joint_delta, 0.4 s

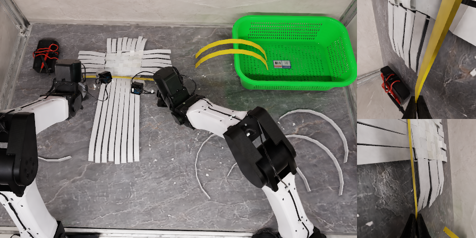R joints 39 134 88 7 15 -56, 498 39 34, 75 26 -60, 65 -17 74, 1. L joints -3 116 63 9 -18 77, 505 328 41, 71 27 -66, -63 -18 -75, 1. Camera 4 -2 859, 40 -1 -92, 0 -100 1

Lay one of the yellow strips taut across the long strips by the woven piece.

R482478469518498505514 L517500477517513504513
